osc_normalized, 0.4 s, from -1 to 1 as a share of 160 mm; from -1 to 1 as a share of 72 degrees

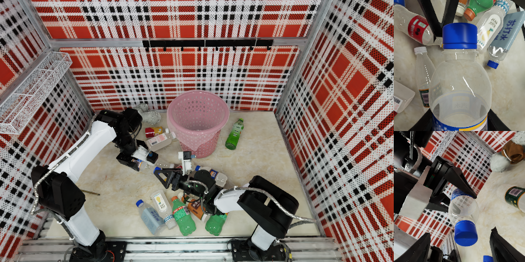R 238 65 192, 42 91 2, 52 -22 -82, 72. L 281 156 185, -10 -20 -97, -91 42 1, 48. Camera -122 -72 878, 64 0 -77, -1 -100 0

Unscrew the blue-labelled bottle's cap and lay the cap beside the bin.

[0.014, 0.037, 0.003, 0.002, -0.001, 0.004, -0.61, 0.000, 0.000, 0.000, 0.000, 0.000, 0.000, 0.87]
